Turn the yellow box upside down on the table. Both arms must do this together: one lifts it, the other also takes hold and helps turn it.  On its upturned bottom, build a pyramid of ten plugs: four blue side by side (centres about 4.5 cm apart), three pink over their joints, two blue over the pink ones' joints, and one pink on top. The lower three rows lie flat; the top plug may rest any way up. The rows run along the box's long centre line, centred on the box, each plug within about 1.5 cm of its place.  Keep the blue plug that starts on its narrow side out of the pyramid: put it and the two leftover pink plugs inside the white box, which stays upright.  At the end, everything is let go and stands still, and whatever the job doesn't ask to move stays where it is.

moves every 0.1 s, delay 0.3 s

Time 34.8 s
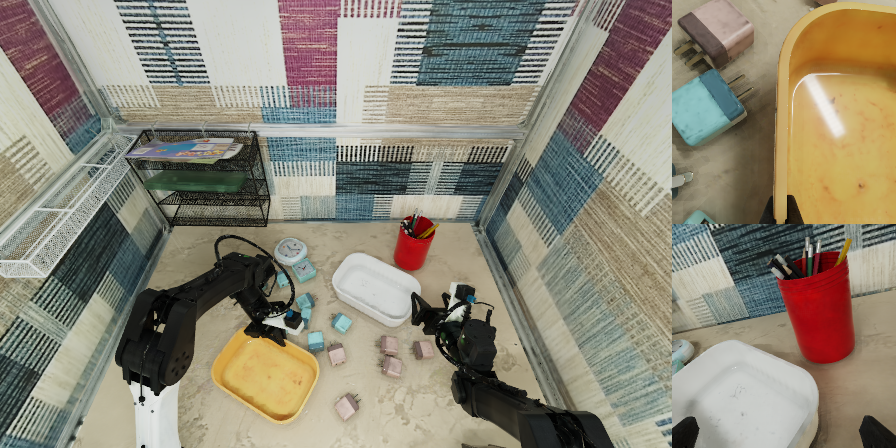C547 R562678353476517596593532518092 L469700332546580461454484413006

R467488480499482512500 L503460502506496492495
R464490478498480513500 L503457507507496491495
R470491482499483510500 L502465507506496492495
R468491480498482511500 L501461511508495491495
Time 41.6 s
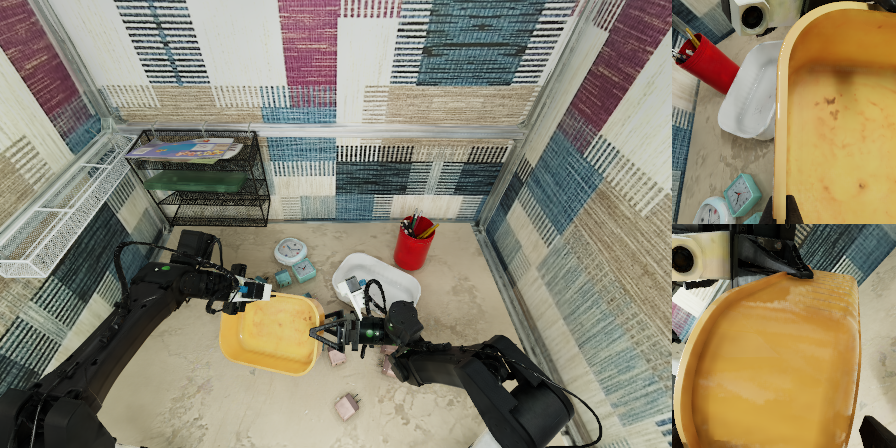C547 R490664326400495504499579561092 L467657343582555518487548413006

R500499500500500501460
R500499500500500501460
R500500500499500501460
R501500500499500500460
R501500500500500500460
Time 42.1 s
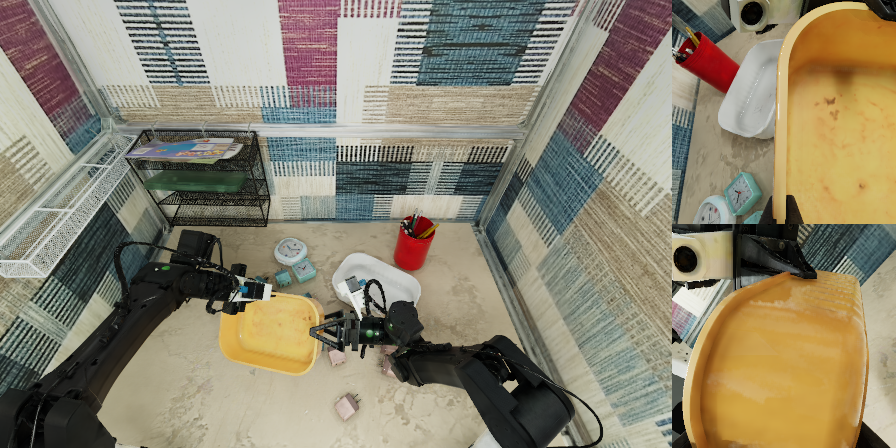C547 R490663326400495504499579561076 L467657343582555518487548413006

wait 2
R502499500504499500490 L501496498504499499495
R503499500509498500490 L502493496509498499495
R505498500516497499490 L503489493516497498495
R506497500522495499490 L505485492522496498495
R508496502525496499490 L506483493526496498495
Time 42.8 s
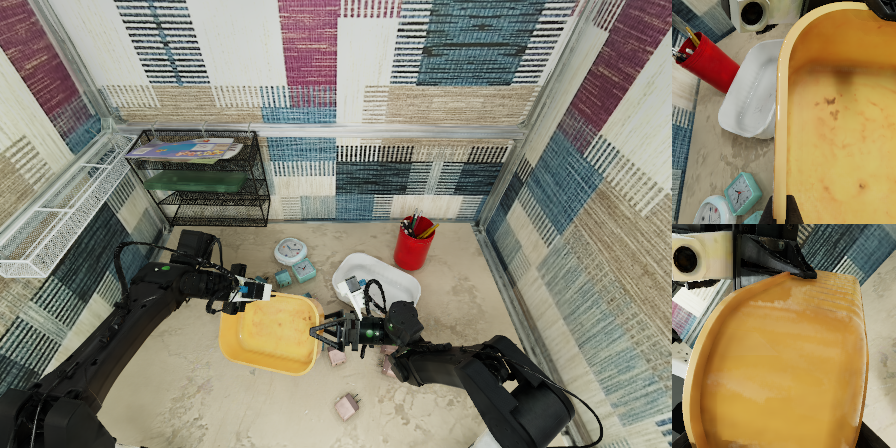C547 R490663326400495504499579561076 L467657343582555519487549414006

R511496503527496498490 L508483494528496498495
R511497503528496498490 L509485494528497497495
R511497502528496498490 L509486494528497497495
R511496502528497498490 L509487493528498497495
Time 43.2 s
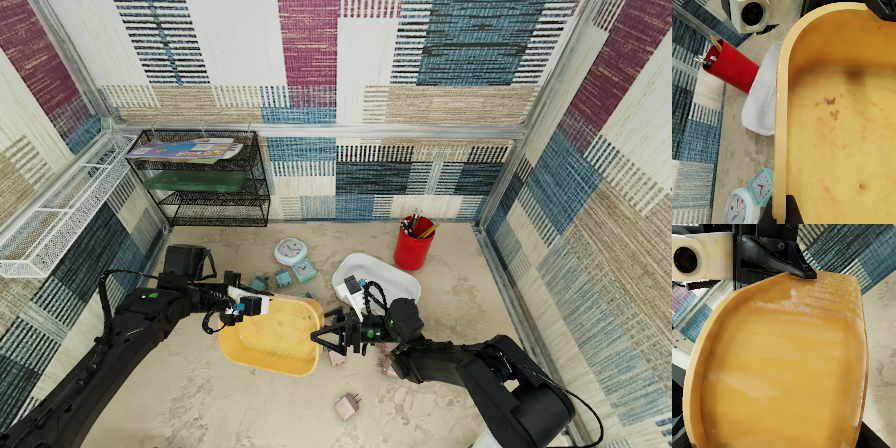C547 R490663325400496498496567575076 L467654339581549533492564423006

R511496502528497498490 L509487492528498497495
R511495502528497498490 L510487491529498497495
R511495502529497498490 L509488491529498498495
R511495502529498498490 L509490490529498498495
